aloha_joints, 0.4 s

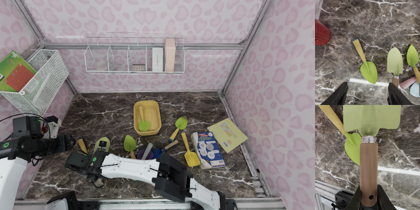R joints 77 133 117 -49 10 79, 153 228 101, 25 37 -89, -4 -92 -39, 23. L joints 16 56 60 -65 10 2, 230 341 209, 48 -4 -88, 16 -98 13, 62. Camera -45 -59 803, 64 -1 -77, -1 -100 0
[0.285, 0.984, 1.042, -1.142, 0.171, 0.043, 0.66, 1.336, 2.313, 2.044, -0.859, 0.167, 1.387, 0.24]

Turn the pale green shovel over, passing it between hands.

[0.346, 1.065, 1.128, -1.283, 0.079, 0.215, 0.66, 1.359, 2.474, 2.116, -0.960, 0.272, 1.369, 0.00]
